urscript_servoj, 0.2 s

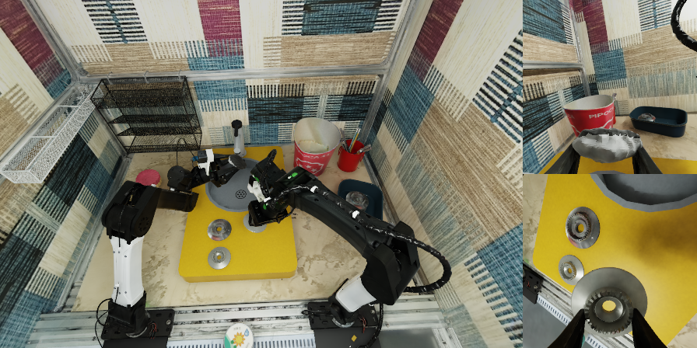R joints 40 84 77 -62 -14 20, 228 -63 189, 11 40 -91, 39 -86 -34, 42. L joints -19 124 67 87 56 -14, 425 7 239, 19 -94 27, -96 -24 -17, 45. Camera -147 -75 853, 64 -1 -77, -4 -100 -2
servoj([0.7000, 1.4602, 1.3463, -1.0836, -0.2373, 0.3521]) # right
rq_move(139) # right
servoj([-0.3394, 2.1688, 1.1608, 1.5207, 0.9748, -0.2464]) # left
rq_move(130) # left

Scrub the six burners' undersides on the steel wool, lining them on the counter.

servoj([0.9601, 1.4174, 1.1687, -0.9915, 0.0629, 0.4839]) # right
rq_move(179) # right
servoj([-0.3387, 2.1661, 1.1503, 1.5190, 0.9689, -0.2387]) # left
rq_move(143) # left
